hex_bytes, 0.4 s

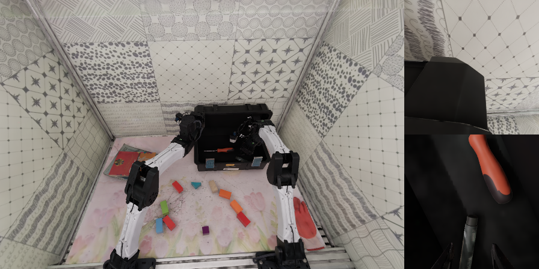R 228 781 606, -34 94 8, 39 7 92, 42. L -4 552 698, 32 -5 95, 0 -100 -6, 4. Camera 859, -1 72 69, 100 1 0

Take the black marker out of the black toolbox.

80A8007F58037FF7F68C97F87E88028177E5811FF1
